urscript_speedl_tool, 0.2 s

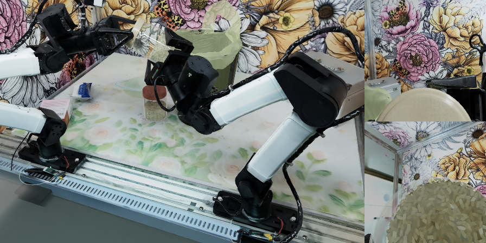R -57 330 809, -37 -35 86, -49 86 14, 95. L -127 292 827, 97 -23 -10, -10 0 -99, 79. Camera 668, 0 57 82, 100 0 0

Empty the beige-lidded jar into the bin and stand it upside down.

speedl(in_tool([0.003, 0.001, 0.054, 0.00, 0.00, 0.00]), a=5) # right
rq_move(0) # right
speedl(in_tool([0.000, 0.000, 0.000, 0.00, 0.00, 0.00]), a=5) # left
rq_move(153) # left
